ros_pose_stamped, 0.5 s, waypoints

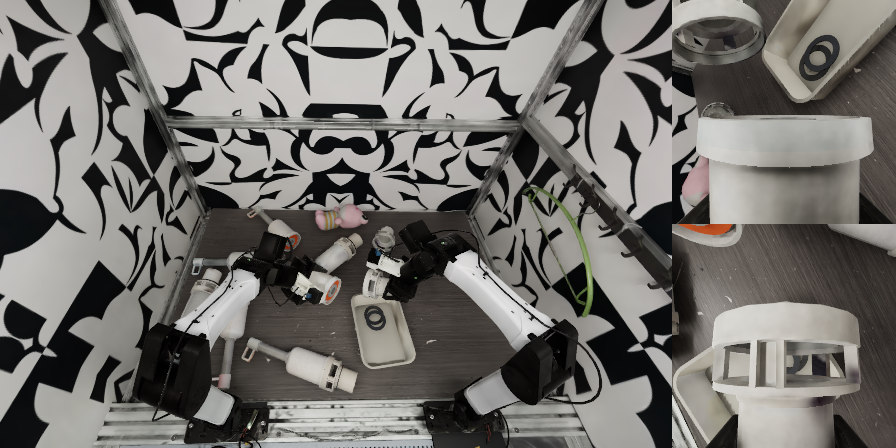R 282 -122 190, 10 37 -92, 90 -44 -8, 51. L 313 79 168, 16 -76 -63, -65 41 -65, 72. Camera -91 66 900, 65 -5 -76, -3 -100 4
right_pose: {position: {x: 0.2820, y: -0.1224, z: 0.1895}, orientation: {x: -0.835, y: -0.515, z: -0.142, w: 0.132}}
right_gripper: {position: 0.0509}
left_pose: {position: {x: 0.3131, y: 0.0786, z: 0.1682}, orientation: {x: 0.346, y: -0.835, z: 0.421, w: 0.080}}
left_gripper: {position: 0.0720}

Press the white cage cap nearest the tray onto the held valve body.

right_pose: {position: {x: 0.2375, y: -0.0616, z: 0.2105}, orientation: {x: -0.876, y: -0.464, z: -0.113, w: 0.071}}
right_gripper: {position: 0.0381}
left_pose: {position: {x: 0.3129, y: 0.0785, z: 0.1683}, orientation: {x: 0.346, y: -0.834, z: 0.421, w: 0.080}}
left_gripper: {position: 0.0574}
